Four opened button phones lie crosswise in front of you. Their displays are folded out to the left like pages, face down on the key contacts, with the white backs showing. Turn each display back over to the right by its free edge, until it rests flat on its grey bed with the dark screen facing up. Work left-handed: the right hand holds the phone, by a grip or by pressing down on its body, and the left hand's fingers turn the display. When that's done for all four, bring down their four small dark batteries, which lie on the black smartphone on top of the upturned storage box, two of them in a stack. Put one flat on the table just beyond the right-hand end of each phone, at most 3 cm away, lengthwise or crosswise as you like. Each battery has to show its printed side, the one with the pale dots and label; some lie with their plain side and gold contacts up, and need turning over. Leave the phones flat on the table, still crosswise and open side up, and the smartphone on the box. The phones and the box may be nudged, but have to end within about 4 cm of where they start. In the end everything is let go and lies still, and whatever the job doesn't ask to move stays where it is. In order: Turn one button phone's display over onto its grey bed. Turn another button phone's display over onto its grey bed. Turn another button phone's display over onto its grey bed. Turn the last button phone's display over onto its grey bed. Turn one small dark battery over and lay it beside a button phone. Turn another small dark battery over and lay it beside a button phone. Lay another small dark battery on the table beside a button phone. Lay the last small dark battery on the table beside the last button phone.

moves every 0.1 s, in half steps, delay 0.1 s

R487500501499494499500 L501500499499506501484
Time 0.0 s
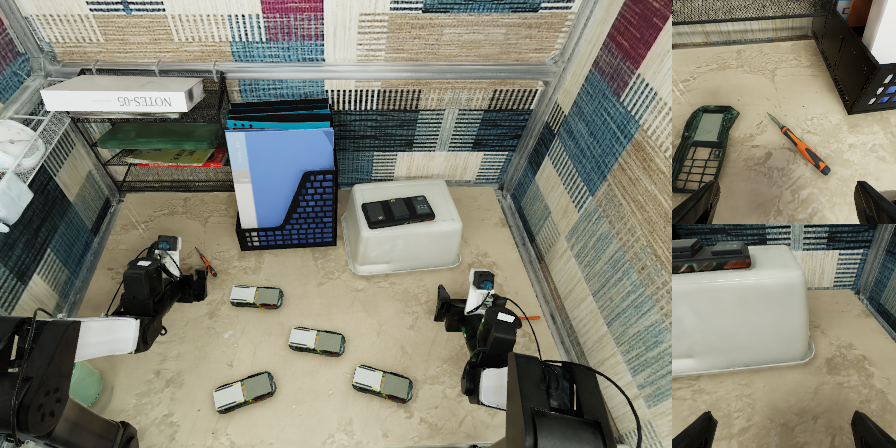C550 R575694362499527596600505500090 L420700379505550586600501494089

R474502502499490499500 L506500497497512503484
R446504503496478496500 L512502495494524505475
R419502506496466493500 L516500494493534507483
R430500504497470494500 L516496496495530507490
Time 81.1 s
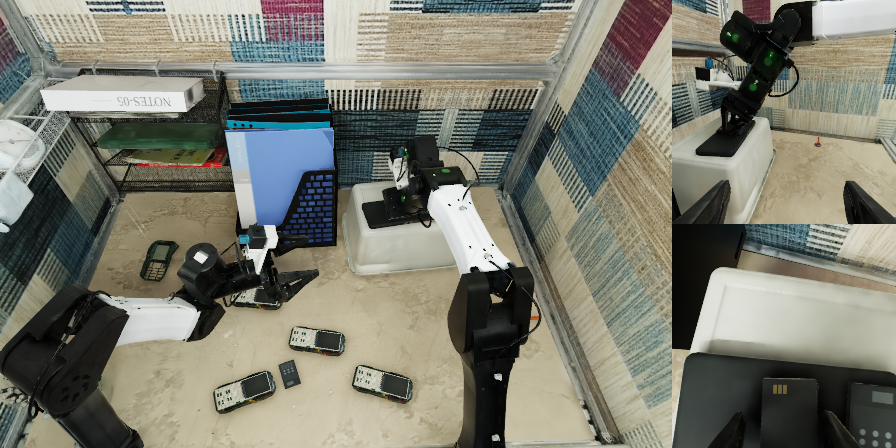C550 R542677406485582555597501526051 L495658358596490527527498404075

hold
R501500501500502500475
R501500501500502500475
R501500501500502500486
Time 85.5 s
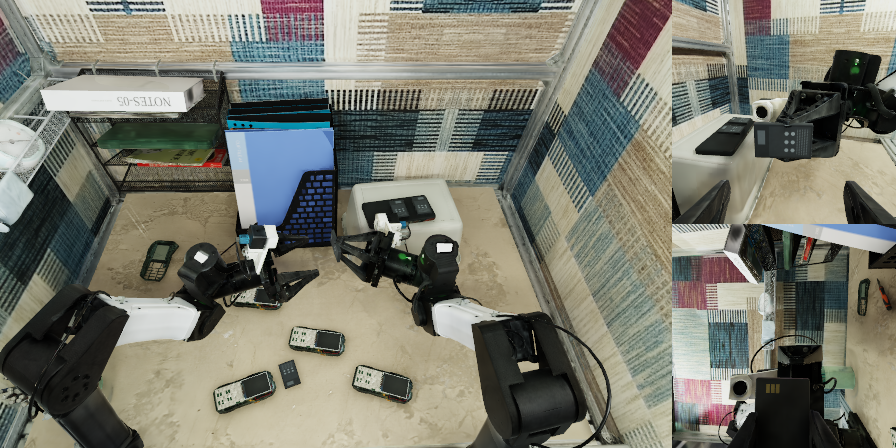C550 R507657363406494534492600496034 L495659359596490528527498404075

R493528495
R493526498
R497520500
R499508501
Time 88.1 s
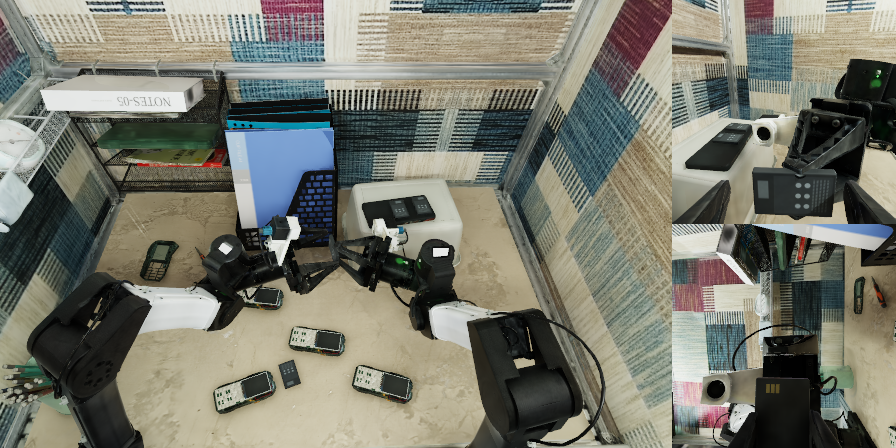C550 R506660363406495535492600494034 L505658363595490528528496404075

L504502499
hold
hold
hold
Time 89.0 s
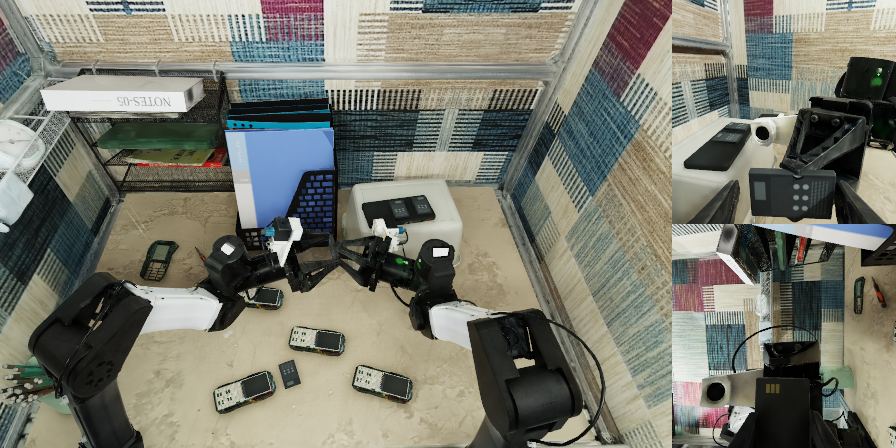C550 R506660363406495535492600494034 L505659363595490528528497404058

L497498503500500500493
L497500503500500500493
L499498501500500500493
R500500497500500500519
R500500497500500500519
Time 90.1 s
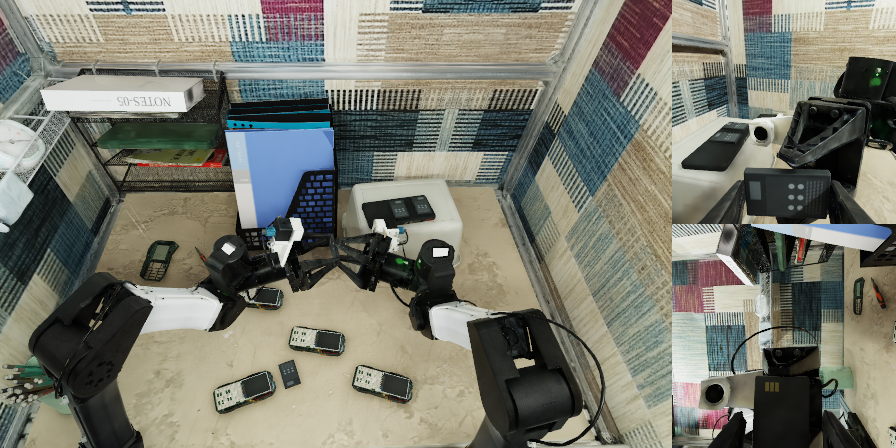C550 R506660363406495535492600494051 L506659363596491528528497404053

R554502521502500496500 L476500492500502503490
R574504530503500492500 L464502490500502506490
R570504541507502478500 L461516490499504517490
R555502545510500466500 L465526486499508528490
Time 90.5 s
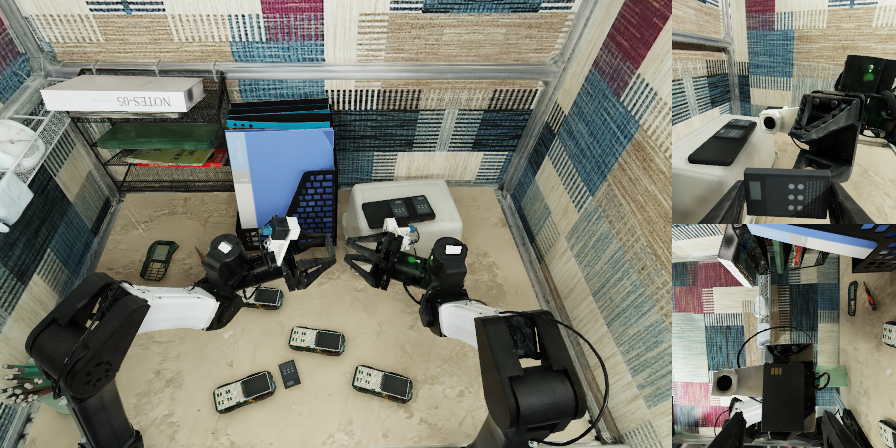C550 R515661366407498536496600495051 L502660364595493529529497404053

R538502544511498455500 L474542486497512541490
R532504538511498450500 L478556488495514548490
R535508536510500445500 L482562492493516552490
R537516531508500444500 L479566492493516555490
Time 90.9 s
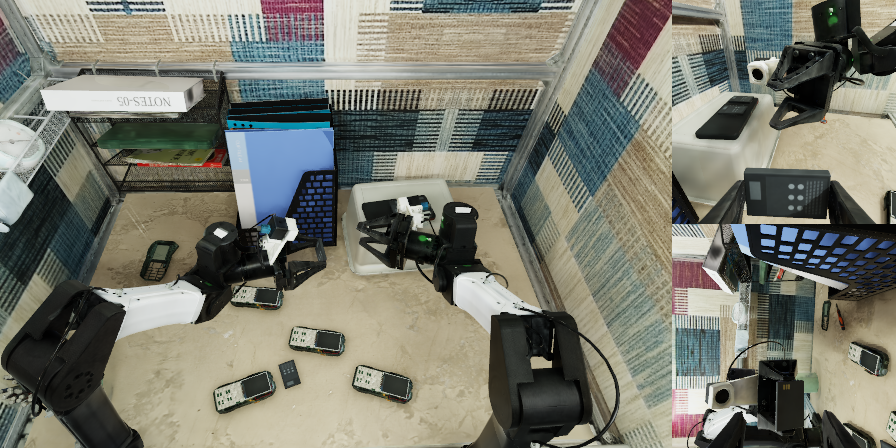C550 R519659374408513536515599503051 L499665364596510526526500403053

R540526532504504442500 L478570488492516556490
R542540534501504442500 L475572485490518558490
R544550536497506440500 L474572483490518558490
R547550536499506439500 L472580487490516560490
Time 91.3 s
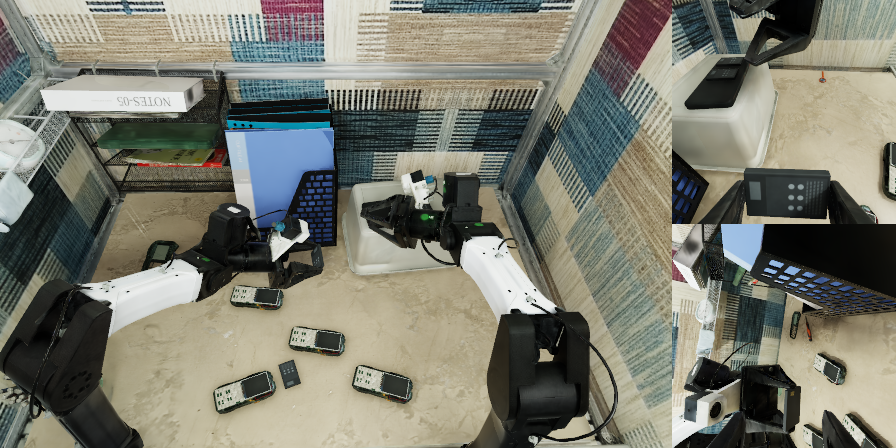C550 R522657380414533538540591512051 L497671366592534520519506402053

R549540536501508439500 L468594489487514563490
R549532536504506439500 L465602486483512564490
R548528538504506439500 L465600483483512564490
R546528539504506439500 L464592481484512563490
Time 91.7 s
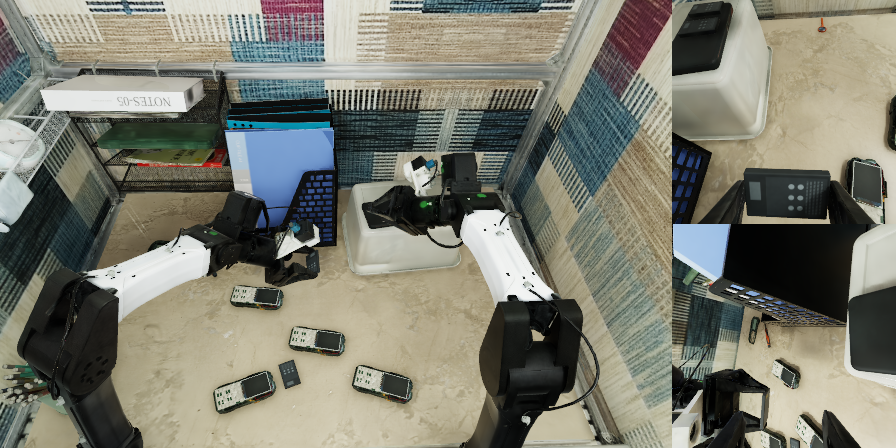C550 R528659387427553543564576515051 L494680368580559514512508401053

R545530537504506439500 L467586482486514562490
R542528537503506441500 L467582479486514562490
R542526537504506439500 L466580480486514562490
R546524539504506439500 L464578479486514562490
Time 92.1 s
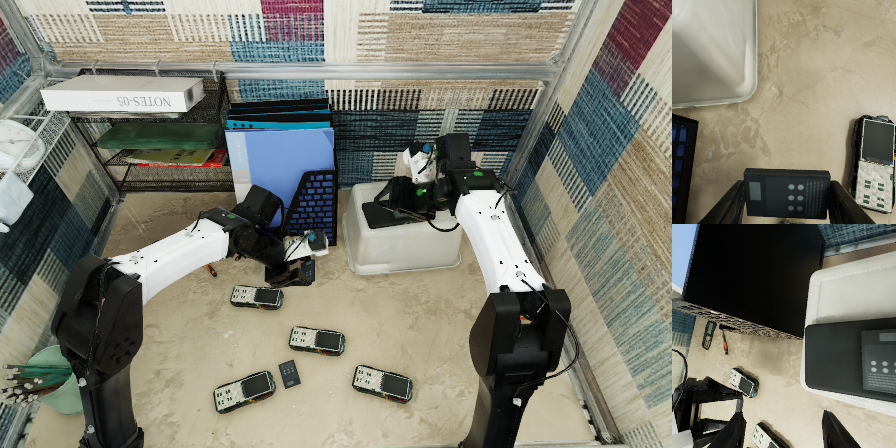C550 R533660394445568548582554518051 L492690369561579508504507400053

R548522538504506439500 L461576478486514562490
R549522539504506439500 L460576480486512562490
R548524538504508442500 L461580478486510556490
R545526532504508448500 L463582477487508548490
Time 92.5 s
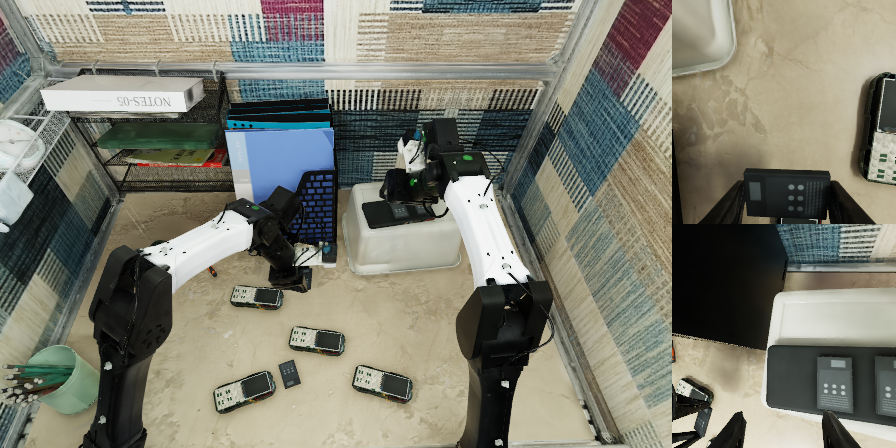C550 R537661401465577553594528520051 L489699370538592504496505400053

R540524523502506458500 L467572476487506536490
R535524517500506467500 L473560479489504526490
R526520514500506476500 L481548482491504517490
R521520511499506482500 L488538484492502510490
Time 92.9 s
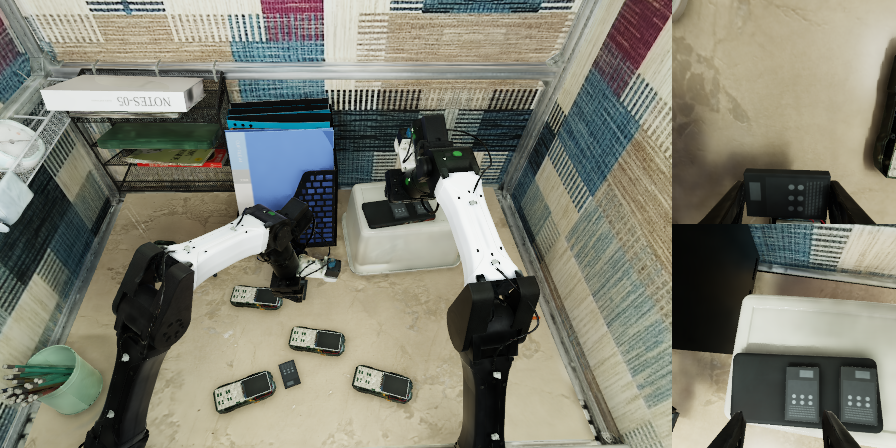C550 R541664404481581555598510520051 L486709370523597500493502400053

R515518511499504487500 L492536483493502507490
R512518510499504490500 L494538481493502507490
R511520512499504490500 L492542480493502507490
R511520512499504493500 L493542477490502507490
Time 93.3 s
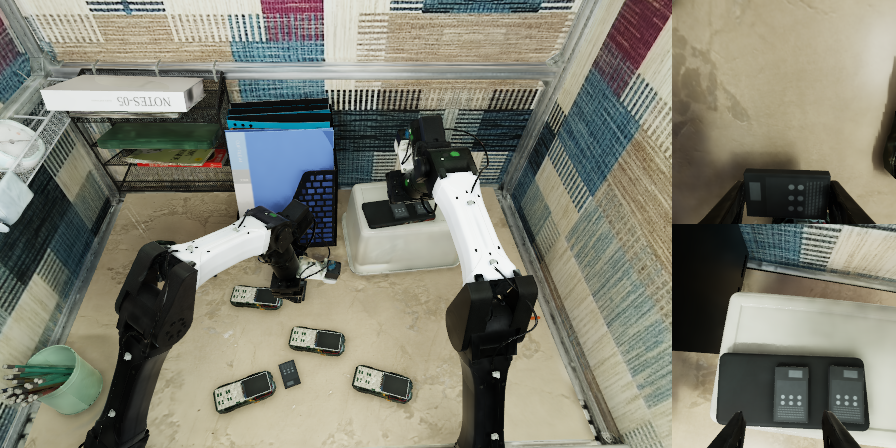C550 R543664405486582556598503520051 L486711370521598502493503400053

R508524512500504494500 L491542476490502507490
R507528510 L493542477490502507490
R507526510 L491538476491502505490
R505508509 L493532474490502504490
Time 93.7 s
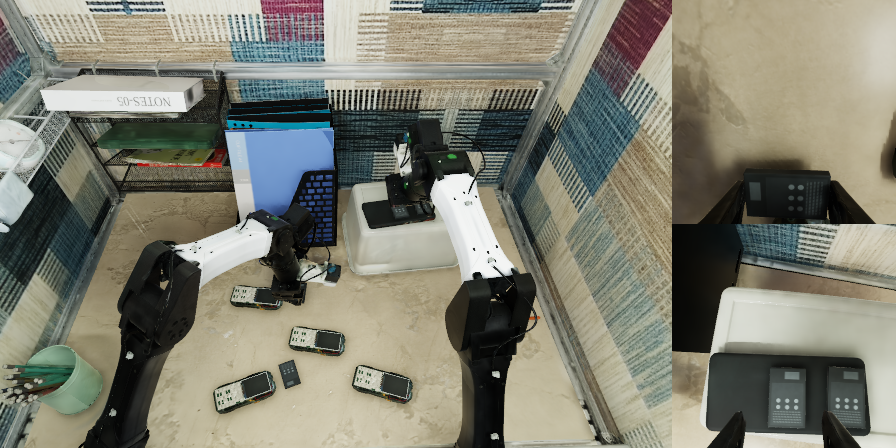C550 R543668405488583555598502519051 L486714370520598501493503400053

R505494512 L493528474490502504490
R505494509 L494522476490502504490
R504496507 L494522476490502504490
R505496506 L493522474488502505490
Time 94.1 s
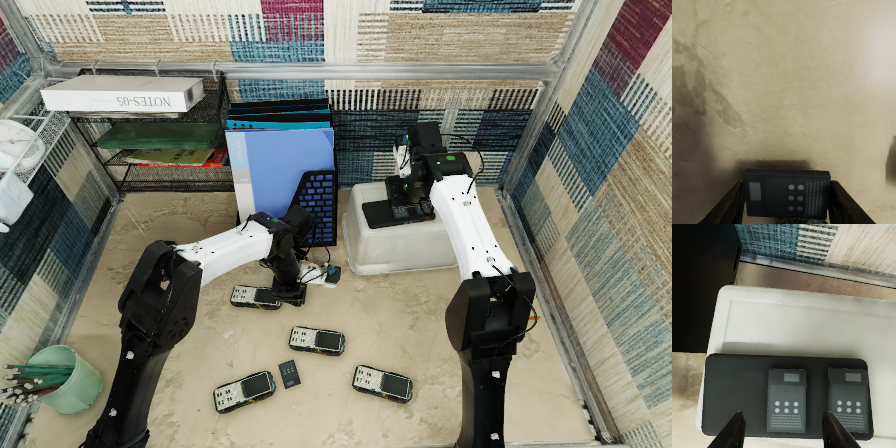C550 R543669406488582555598501519051 L486715370520598501492503400053

R504498504 L494520478490500504490
R503498503 L495516480493500504490
L495508486494500503490
L498502491
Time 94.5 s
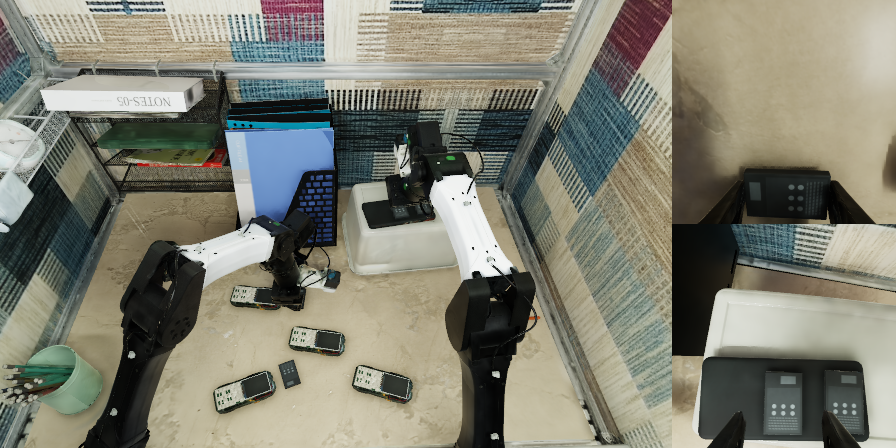C550 R544668406489582556598500519051 L485718368519598499492500400053

hold
hold
hold
hold
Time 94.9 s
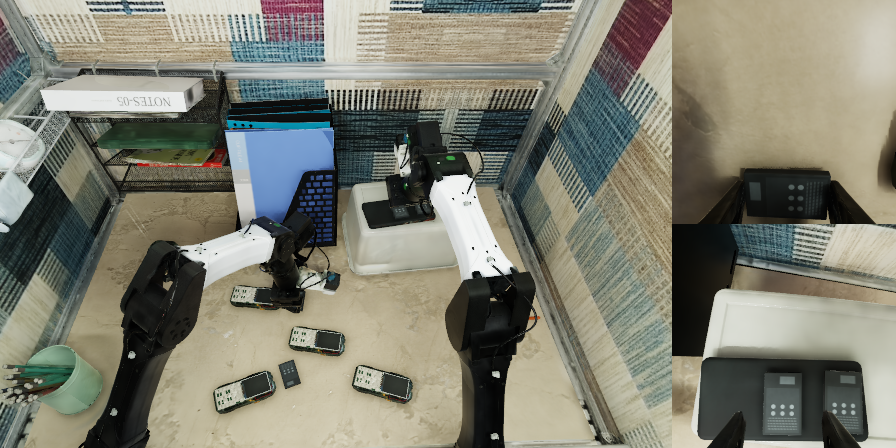C550 R544668406489582556598500518051 L485718367518598498492499400053

L501496501
L501496501
L501496501
L503496503
L501496501
L500496503
L503496503
L503498503
L503498503
L501498504
L501496504
L501502501
L501508501
L500510500500500500517
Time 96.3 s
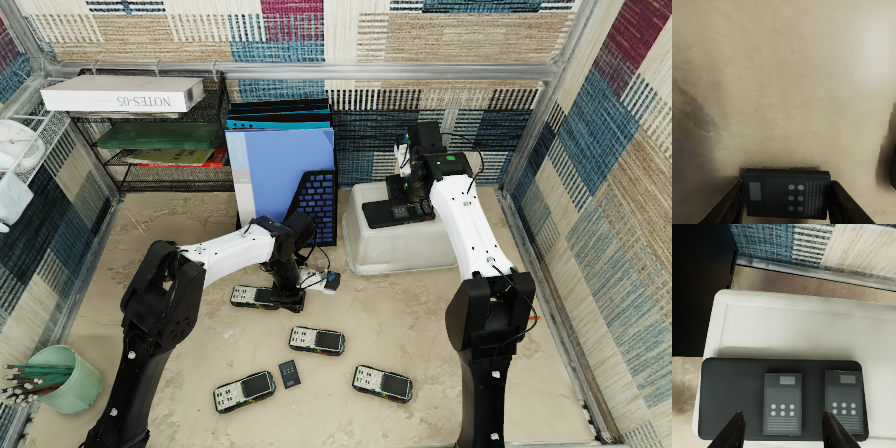C550 R544668406489582556598500518051 L485718367518598497491499400053

L500510500500500500517
L500510500500500500513
L500510500
L500510500
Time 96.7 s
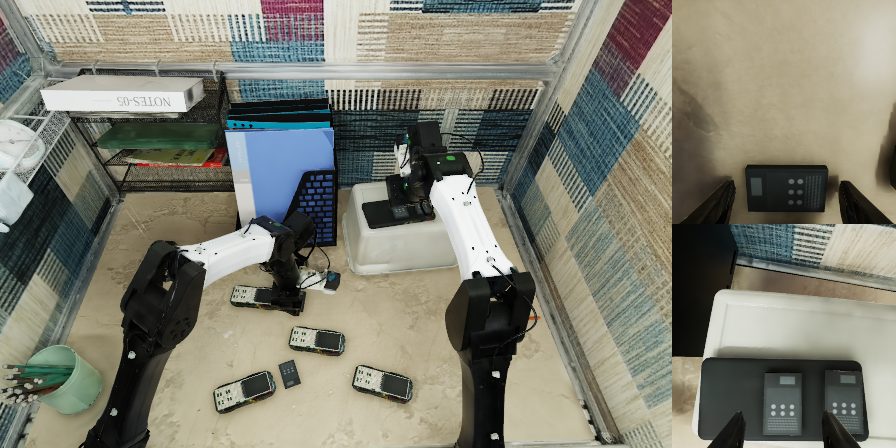C550 R544668406489582556598500518051 L485718367518598497491499400069

L500510500
R500508500 L499480499
R500514500 L497450497
R500520500 L485424489499496496500
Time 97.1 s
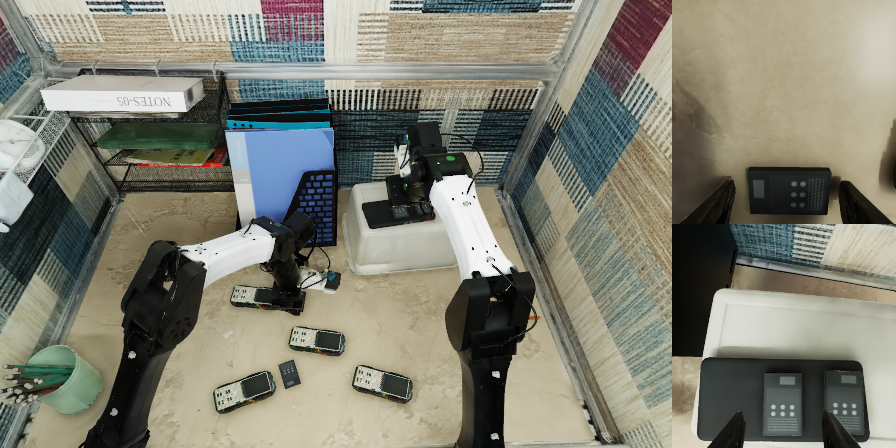C550 R544669406489582556598500518051 L485718368518598498491499400069

R500516503 L474404483500492492500
R500504506 L464398476501490489500
R500494506507500502500 L446400468504484483506
R498488507508500500500 L434412463504480480506
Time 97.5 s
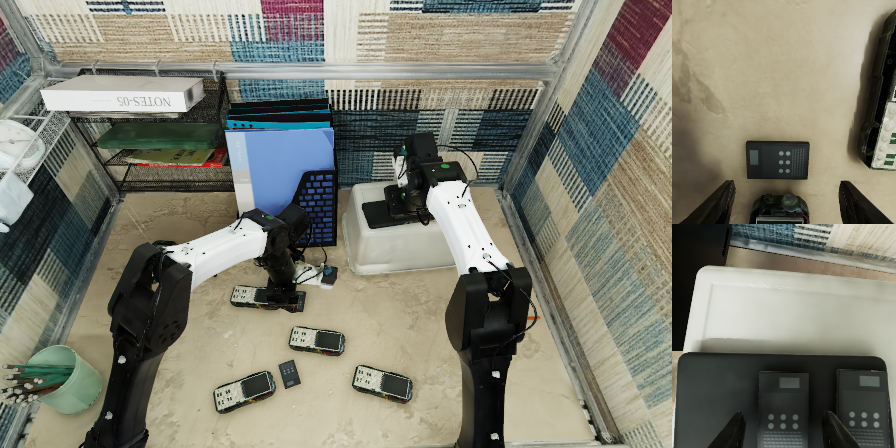C550 R544677406490584553598501518051 L482707365523597498494499400071

R500488506508500500500 L425426457504478478500
R500488503508500500500 L452440477505484479500
R499484501508500500500 L458440481508484476500
R499480501508500500500 L459440478510482475500
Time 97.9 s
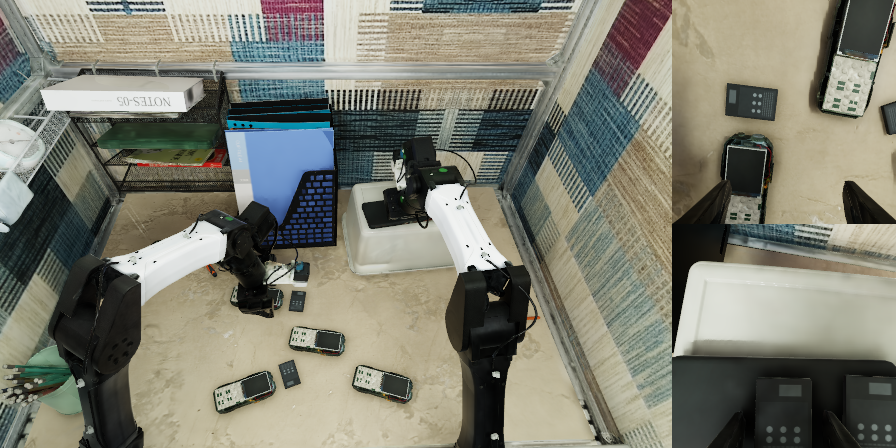C550 R544679406490584553598501518051 L471700358529596499504497400074

R499484501507500502500 L444438465508480473500
R500486500 L456440475509484478500
R500488500 L457438480511484476500
R501490499 L459444478508484476500
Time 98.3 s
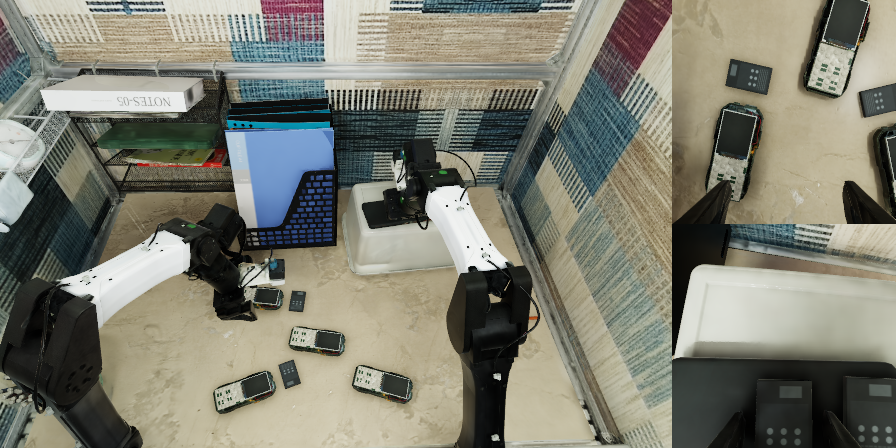C550 R544679406490583555598500518051 L463694353538592503513498401074

R501492499 L453450470505484476500
R501494499 L457448474505486479500
R501496499 L474458478505492485500
R501496499 L480466478503494486500
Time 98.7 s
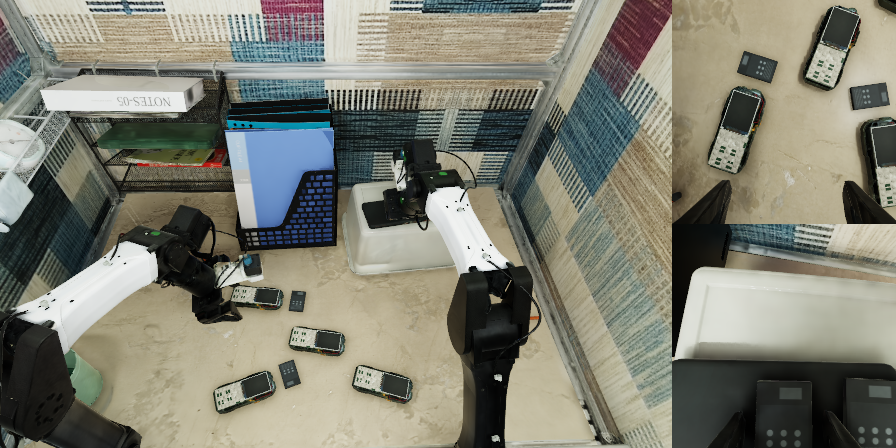C550 R543679407489582556598500518051 L456688350546588509522499402074

R502496496 L481474477503496489500
R502498496 L477474478502494490500
R502498496 L481472482503496492500
R502498496 L484474482503496492500
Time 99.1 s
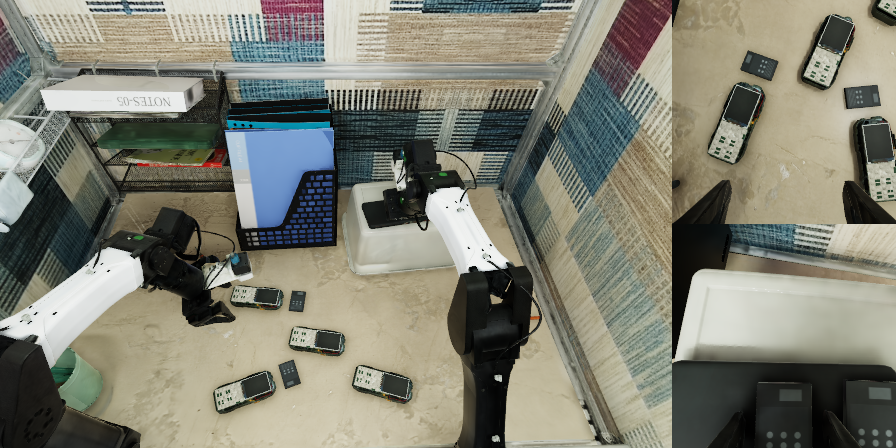C550 R543679407489582556598500518051 L452685348550586512526498404074

R502500496 L485478481503498492500
R502500496 L484478479505498493500
R502500496 L484476482505498493500
R502500496 L488480484506500495500
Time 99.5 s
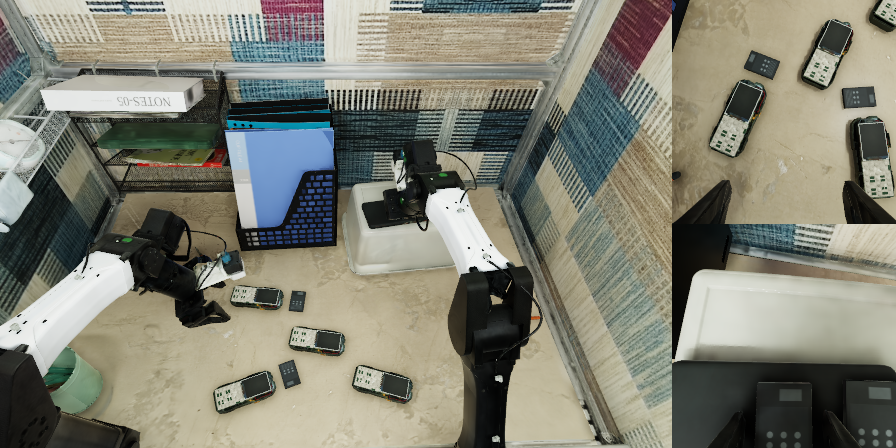C550 R543679407489582557598501518051 L451684347552584513529497404074

R502500496 L494484487
R502500496 L496488487
L498488489
L496488490
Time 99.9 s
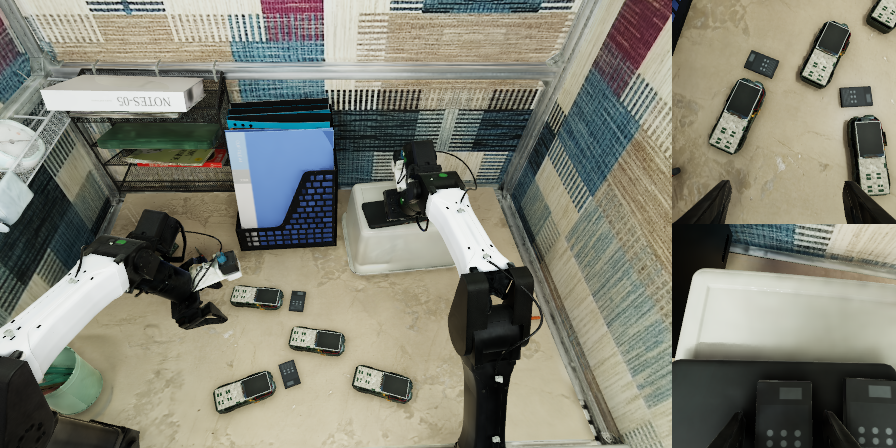C550 R543679407489582556598501518051 L450683346553584513529497404074

L496488490
L497488494
L499492496
hold
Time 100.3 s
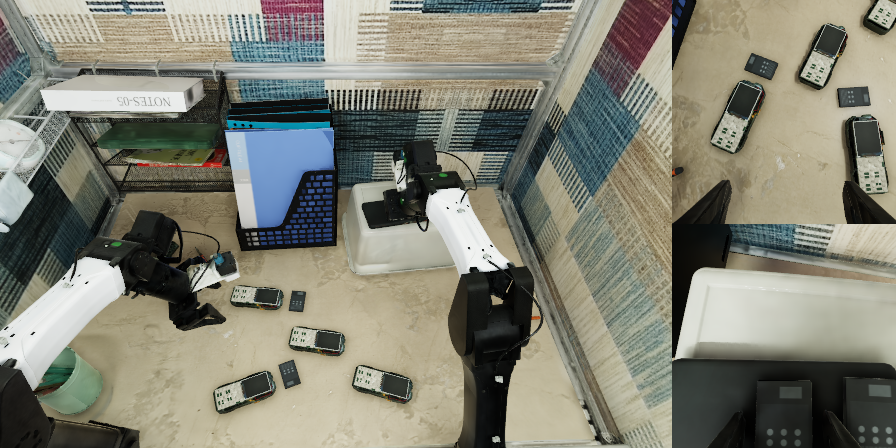C550 R544679406489582556598501518051 L449681345554583515528499404074

hold
hold
hold
R500500500500500500475
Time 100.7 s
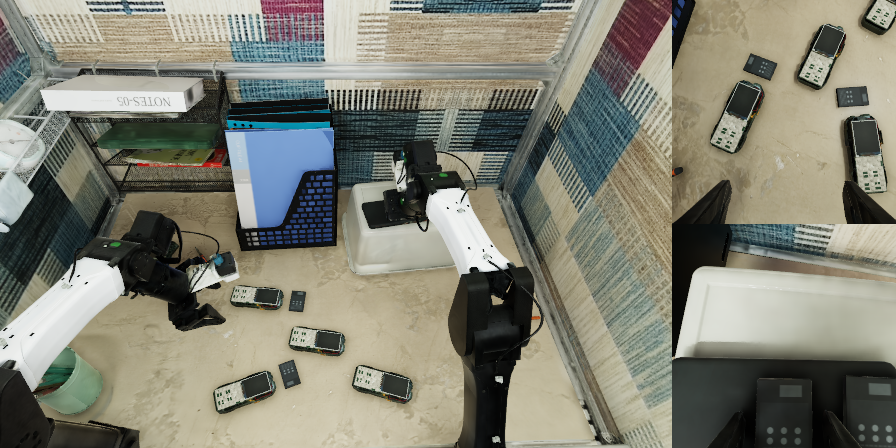C550 R544679406489582556598501518051 L449681345554583515528499404074

R501500501500500500475
R501500501500500500486
R500500503501500499494
R500500503500500500494
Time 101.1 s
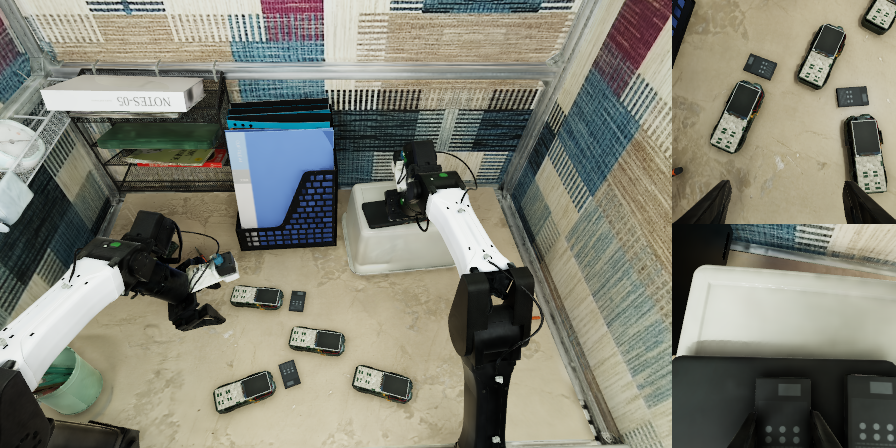C550 R543679406489582556598501518034 L449681345554583515528499404074

R500500503500500500494
R500486503500500500504
R500470503
R496444490
R492422483503502500500
R485436457503506500500
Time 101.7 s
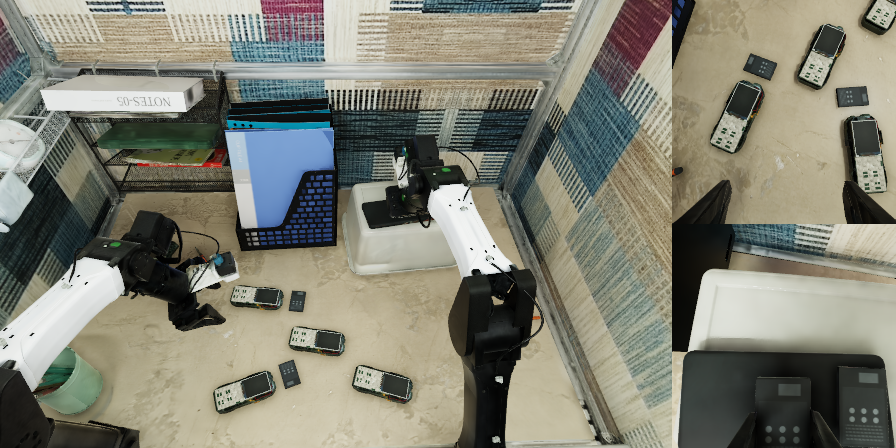C550 R544675405489583555598501518034 L449681345554583515528499404074

R478444434503508500500
R476452427504510499500
R476462427506512500500
R480478431506514500500
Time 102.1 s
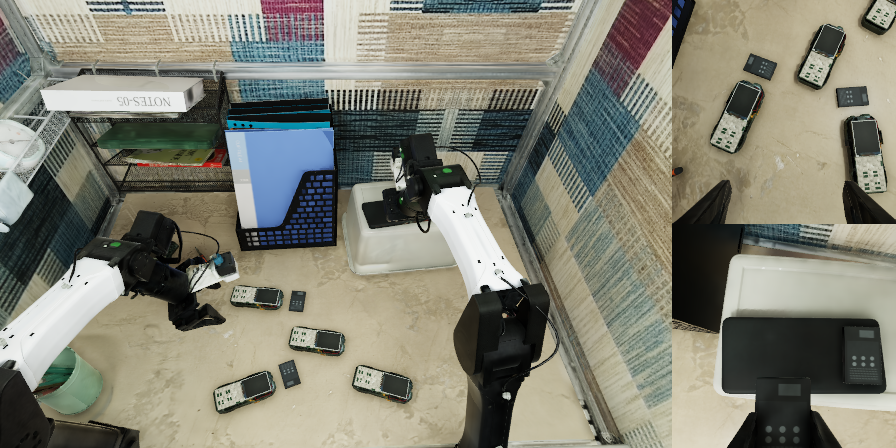C550 R540667394491584554599500516034 L449681345554583515528499404074

R482494433506516500500
R477506442508516500500
R474514448513518502500
R475518455514518503500
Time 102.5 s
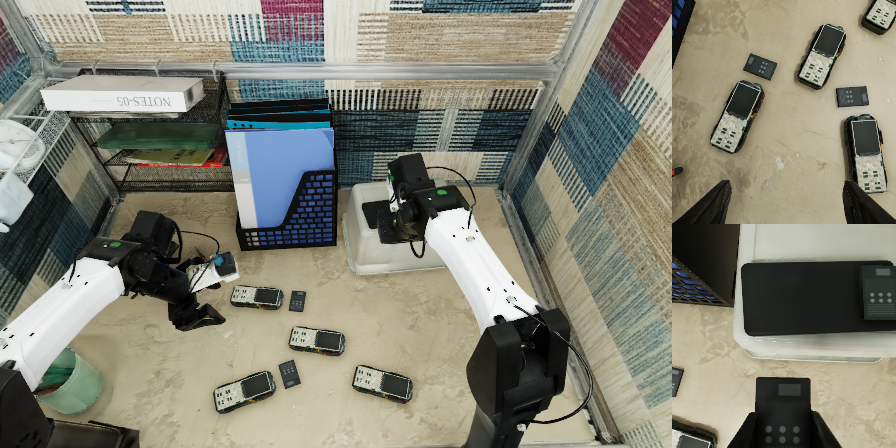C550 R537669379495586552599499512034 L449681345554583515528499404074

R476526462514518503500
R476528468517518504500
R474534469517518504500
R481516488515516505500
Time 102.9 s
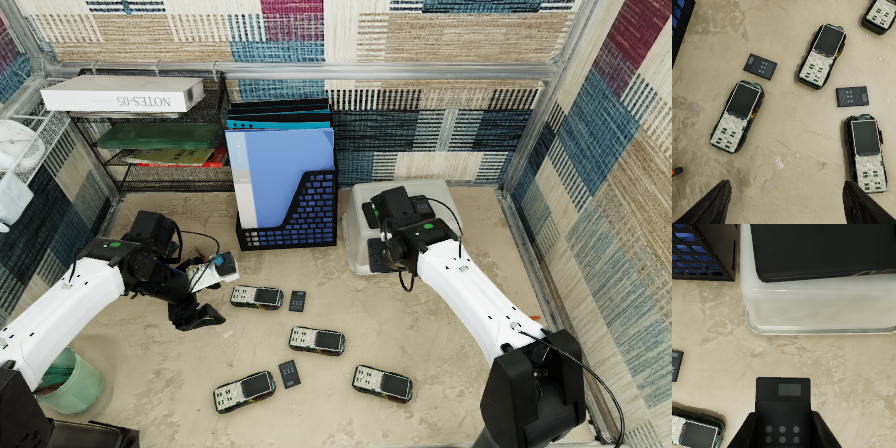C550 R533677367498586551600498507034 L449681345554583515528499404074

R481516488515516505500
R479520486517518504500
R476536465514518503500
R478522479514514503500
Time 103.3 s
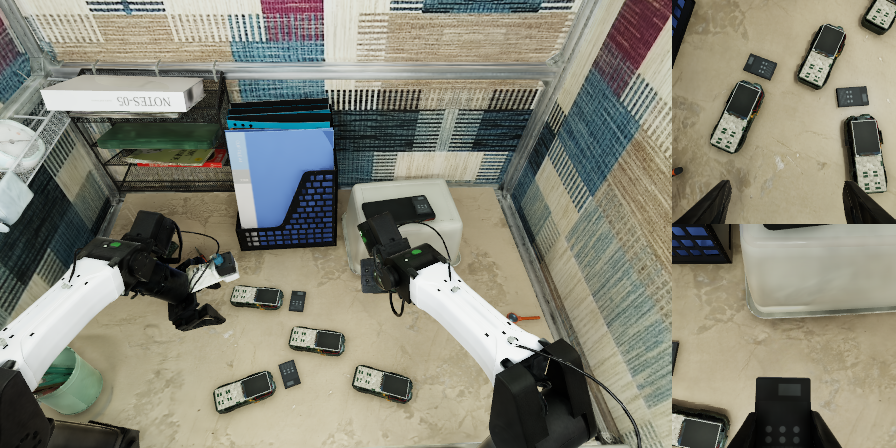C550 R530685359502585552600497501034 L449681345554583515528499404074

R481520482515516505500
R481522482515518505500
R475536466514518503500
R480524481513514505500
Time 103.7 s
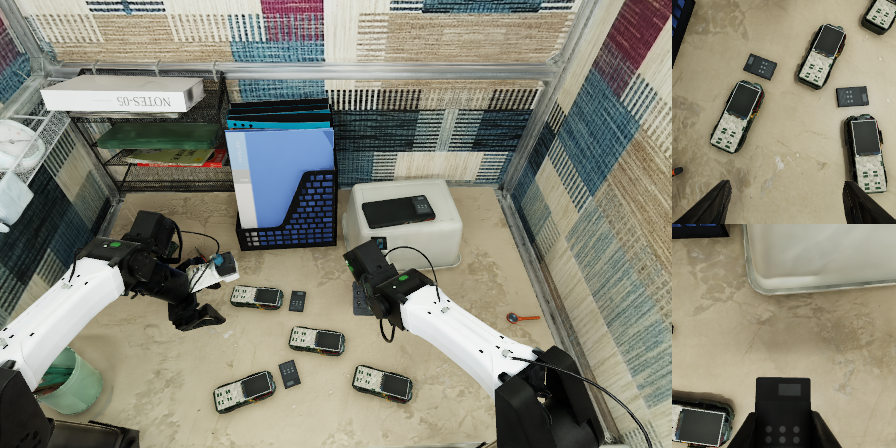C550 R527692351504585553600497497034 L449681345554583515528499404074

R482526481514516503500
R481526479515518505500
R477540466514518503500
R475550466513516505500
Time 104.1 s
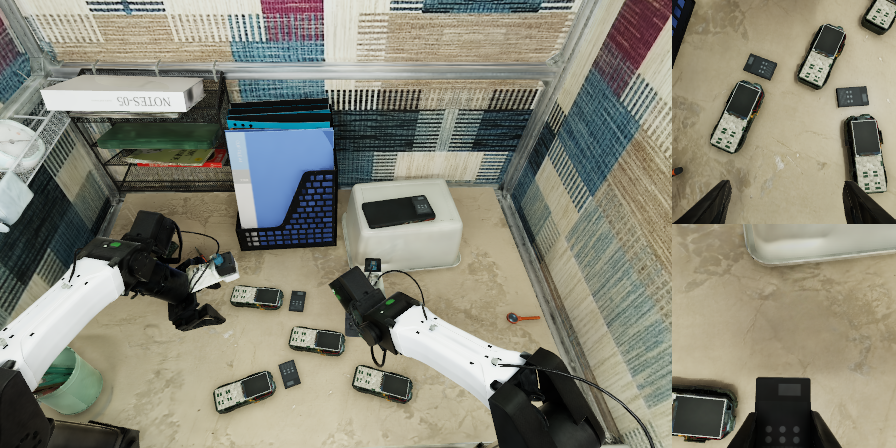C550 R524698345506585553600496494034 L449681345554583515528499404074

R481550479513516505500
R486548491513516505500
R489540499511514503500
R491538505510512502500
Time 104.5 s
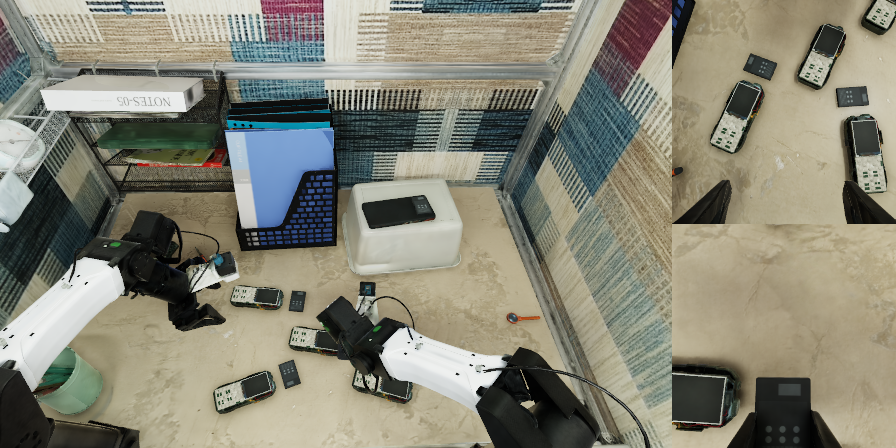C550 R522707338508584554599498490034 L449681345554583515528499404074

R492534510510510502500
R495532513508508500500
R494528511508506500500
R497524511507504499500
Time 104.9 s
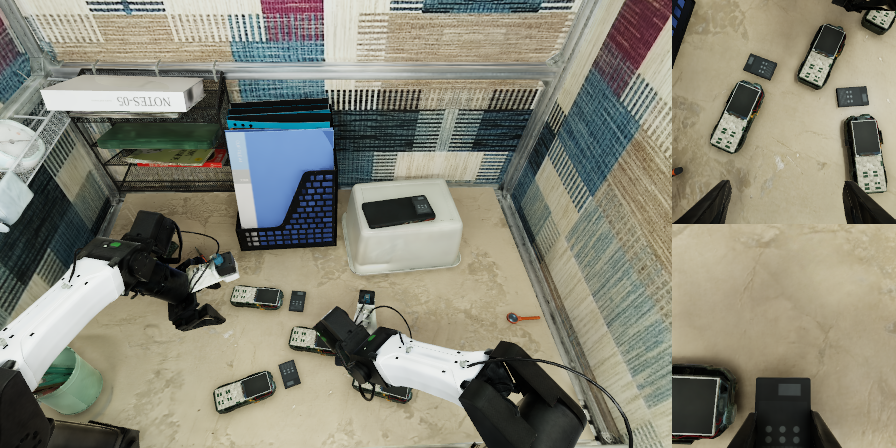C550 R521712338509583554599499487034 L449681345554583515528499404074

R495522510507504499500
R498520510507504499500
R497522508506504497500
R500522508506502497500
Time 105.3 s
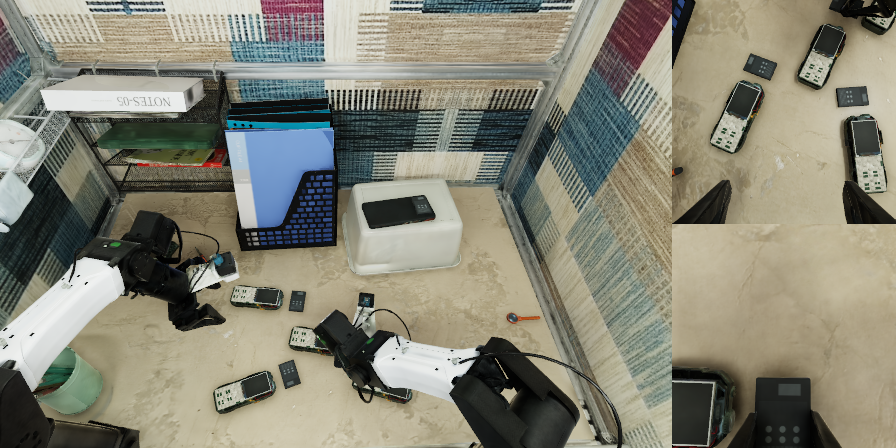C550 R521714338508583555599500486034 L449681345554583515528499404074

R498518510506502497500
R500512508506502497500
R498508510506502497500
R500508508504502496500
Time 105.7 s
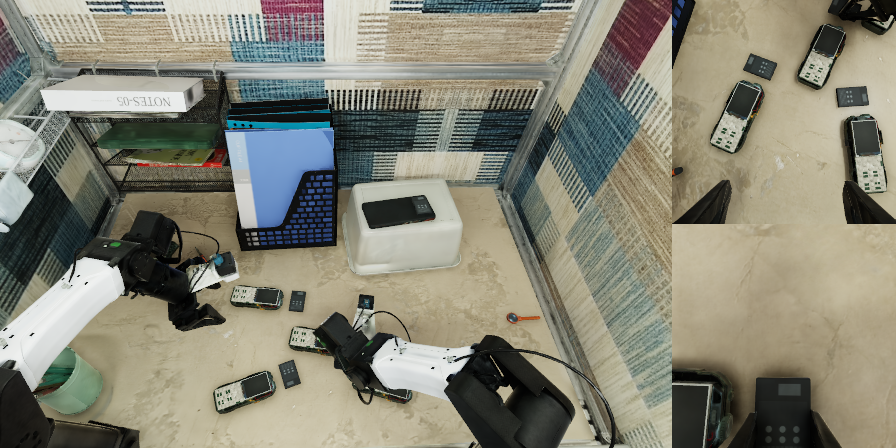C550 R521716338508583555599500486034 L449681345554583515528499404074

R501508507504502496500
R501508507504502496500
R500506506
R500504503
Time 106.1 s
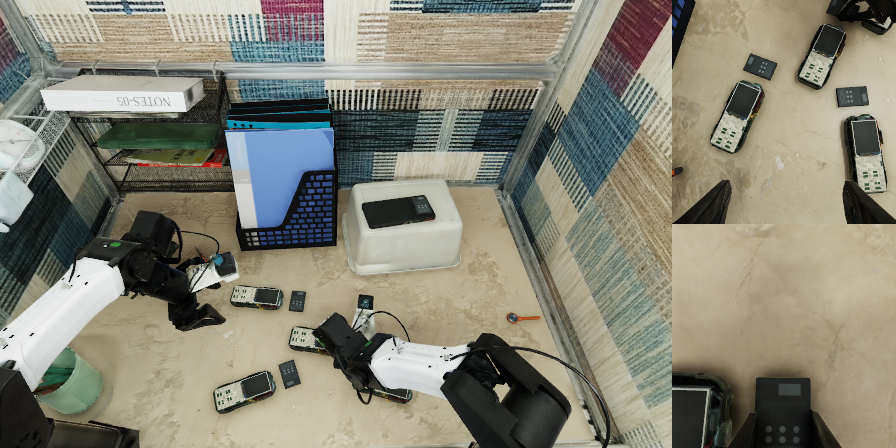C550 R521716338509582556599499486034 L449681345554583515528499404074

hold
hold
hold
hold
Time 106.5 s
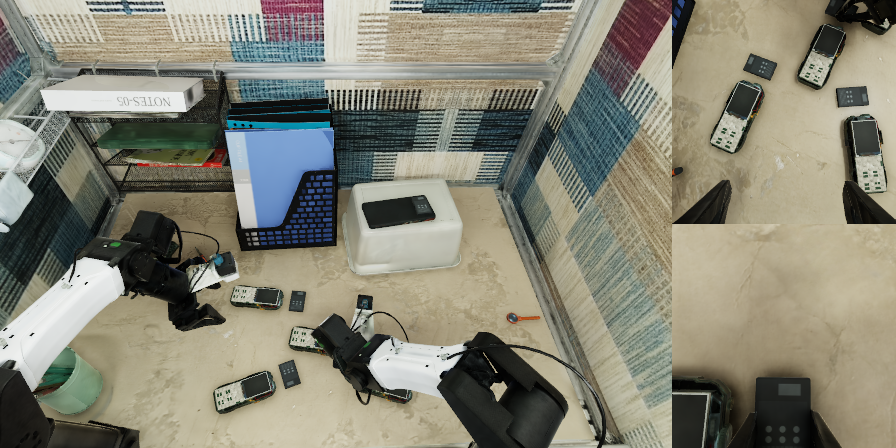C550 R521716339509581558599499485034 L449681345554583515528499404074

hold
R501506499
R501510499
R500510500499500499514
R499504501500500500512
R499500501500500500508
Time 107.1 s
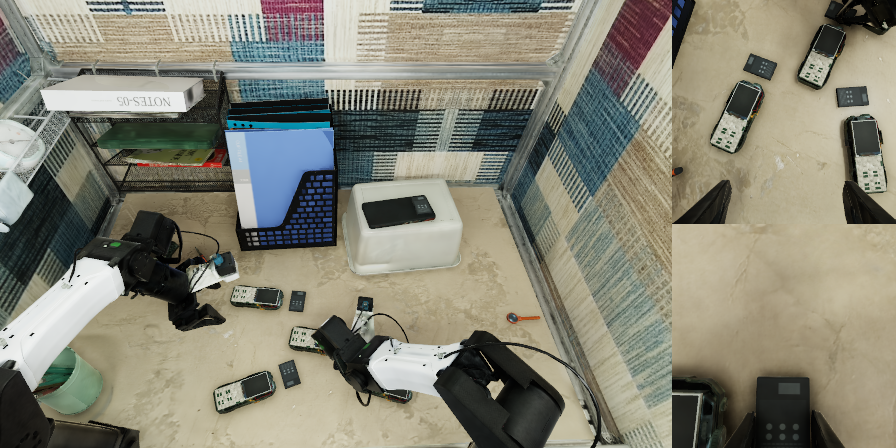C550 R521718338510582557599498485041 L449681345554583515528499404074

R497496503
R497496503
R497496503
R497480503
R499464501
R502426511
R505390523503498503500
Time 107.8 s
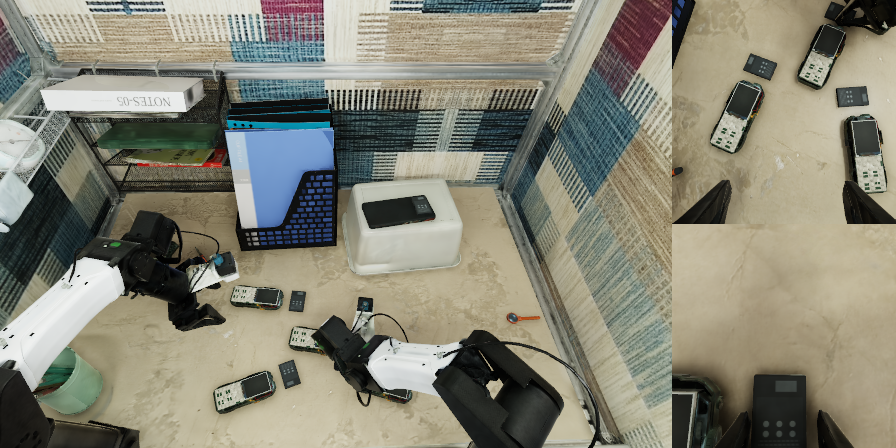C550 R522717338511582556599496485045 L449681345554583515528499404074

R520372549504494504500
R541376563500490500500
R559394573494484497500
R557404578490478495500
